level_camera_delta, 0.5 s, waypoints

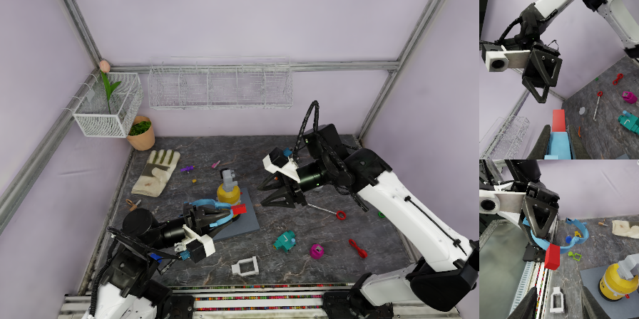R 62 505 301, -89 42 -18, -12 16 98, 45. L -32 523 249, 96 -4 29, 20 80 -57, 16. Camera 878, 0 77 63, 100 0 0

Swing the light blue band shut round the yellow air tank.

R478512496485501490501 L493511499537494505484
